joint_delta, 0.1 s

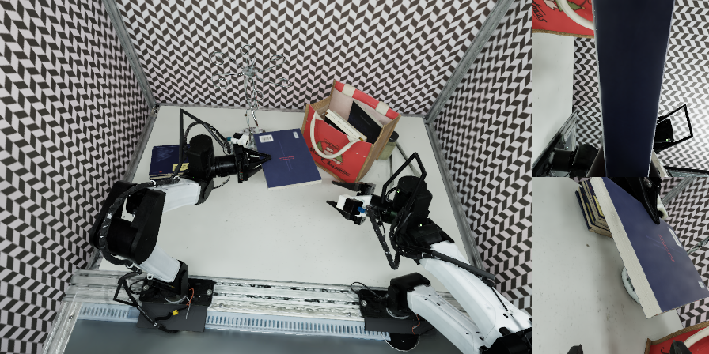R joints 18 45 24 4 -44 -56, 222 -110 215, 45 87 -23, 71 -19 67, 47. L joints -15 86 36 44 59 -88, 319 73 217, 27 -96 -5, 9 -3 100, 13. Camera -170 45 867, 55 3 -83, 6 -100 0

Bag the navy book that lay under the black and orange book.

R518548451776453241499 L502487507536517497487
